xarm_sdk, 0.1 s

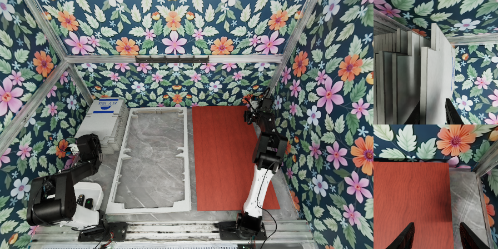R 601 -454 99, 69 1 -72, 2 -100 0, 59. L 410 431 151, 84 41 -36, 39 2 92, 29. Camera -107 -62 916, 62 0 -79, -1 -100 0
right.set_servo_cartesian([601.0, -454.2, 99.4, 179.7, -43.9, 1.3])
right.set_gripper_position(541)
left.set_servo_cartesian([410.3, 431.4, 151.2, 111.4, -8.0, 112.9])
left.set_gripper_position(268)

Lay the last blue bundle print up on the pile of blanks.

right.set_servo_cartesian([601.0, -454.3, 99.2, 179.7, -43.9, 1.3])
right.set_gripper_position(546)
left.set_servo_cartesian([403.8, 430.2, 140.4, 115.4, -10.1, 112.3])
left.set_gripper_position(272)
